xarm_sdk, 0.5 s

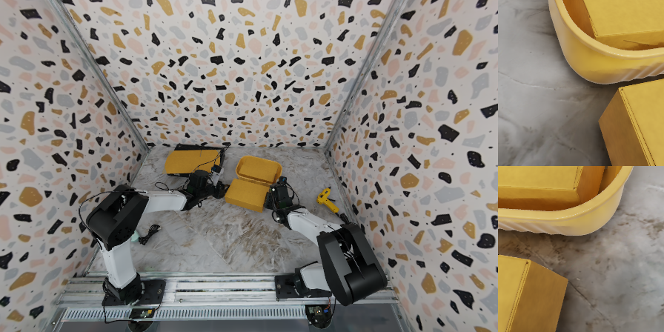R 341 -232 67, 68 4 -73, -15 -97 -20, 51. L 423 5 64, 61 -58 -55, -58 -79 20, 52. Camera -62 -91 791, 64 -3 -77, -3 -100 2
right.set_servo_cartesian([341.0, -231.8, 66.7, -164.8, -41.0, -19.1])
right.set_gripper_position(455)
left.set_servo_cartesian([423.2, 4.7, 63.8, 160.1, -54.4, -19.5])
left.set_gripper_position(461)

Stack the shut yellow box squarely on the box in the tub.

right.set_servo_cartesian([358.3, -228.0, 138.0, -162.2, -40.7, -18.7])
right.set_gripper_position(462)
left.set_servo_cartesian([434.8, -9.6, 135.5, 158.4, -54.8, -20.5])
